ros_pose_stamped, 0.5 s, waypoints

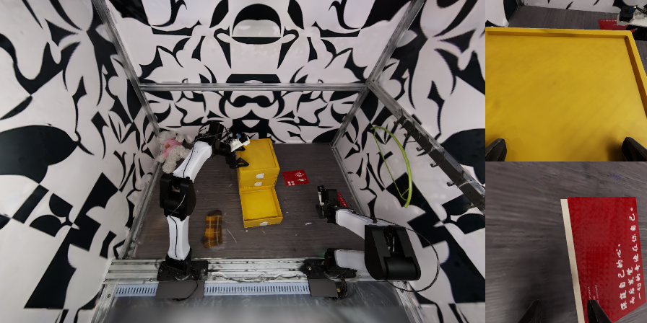R 263 -376 29, 45 -40 -80, 2 -89 46, 34. L 438 49 235, 13 -83 -55, -99 -15 0, 89. Camera -127 76 894, 63 -2 -78, -1 -100 2
right_pose: {position: {x: 0.2633, y: -0.3756, z: 0.0287}, orientation: {x: 0.946, y: 0.065, z: 0.221, w: 0.226}}
right_gripper: {position: 0.0343}
left_pose: {position: {x: 0.4377, y: 0.0492, z: 0.2346}, orientation: {x: 0.666, y: -0.574, z: 0.362, w: 0.309}}
left_gripper: {position: 0.0895}

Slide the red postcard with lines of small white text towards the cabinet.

right_pose: {position: {x: 0.2663, y: -0.3692, z: 0.0303}, orientation: {x: 0.944, y: 0.057, z: 0.244, w: 0.215}}
right_gripper: {position: 0.0355}
left_pose: {position: {x: 0.4376, y: 0.0535, z: 0.2188}, orientation: {x: 0.680, y: -0.577, z: 0.343, w: 0.296}}
left_gripper: {position: 0.0896}
